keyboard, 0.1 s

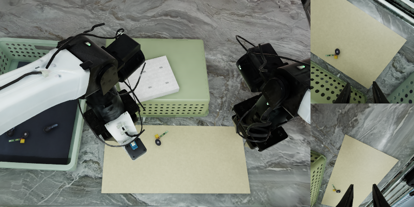R 234 595 213, -1 100 -1, 44 0 -90, 30. L -38 610 220, 24 95 -18, -83 10 -55, 33. Camera 712, 5 90 44, 100 -6 0

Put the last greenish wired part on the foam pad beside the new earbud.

R> x1 L> d12 f9 s1 i1 e3 j1
